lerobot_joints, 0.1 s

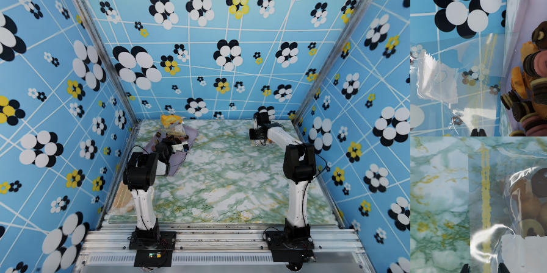R joints 8 128 103 -32 3 4, 559 -239 67, 54 2 -84, 5 -100 0, 24. L joints -3 118 47 64 4 90, 519 268 104, 98 -12 -13, -13 0 -99, 2. Camera -117 67 886, 63 0 -77, 0 -100 -1
{"right_j1.pos": 7.7, "right_j2.pos": 128.2, "right_j3.pos": 103.4, "right_j4.pos": -32.4, "right_j5.pos": 2.6, "right_j6.pos": 3.8, "right_grip.pos": 25, "left_j1.pos": -2.7, "left_j2.pos": 118.0, "left_j3.pos": 46.9, "left_j4.pos": 64.2, "left_j5.pos": 3.7, "left_j6.pos": 89.6, "left_grip.pos": 2}

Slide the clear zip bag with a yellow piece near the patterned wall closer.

{"right_j1.pos": 7.7, "right_j2.pos": 132.6, "right_j3.pos": 105.8, "right_j4.pos": -29.4, "right_j5.pos": 2.4, "right_j6.pos": 3.3, "right_grip.pos": 24, "left_j1.pos": -2.0, "left_j2.pos": 110.5, "left_j3.pos": 39.6, "left_j4.pos": 67.1, "left_j5.pos": 9.4, "left_j6.pos": 90.3, "left_grip.pos": 0}
